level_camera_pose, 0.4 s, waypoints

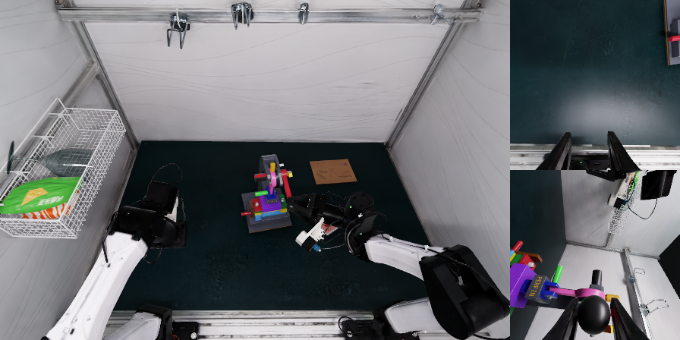R 111 653 418, -94 1 33, -7 -98 -17, 32. L -219 697 333, 0 94 34, 100 0 2, 40. Camera 877, 1 77 64, 100 -1 0
R528663355406501533493402483032 L445674333500594534600500502040

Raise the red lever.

R528660354406501533501400505033 L445674333499594533600500502040
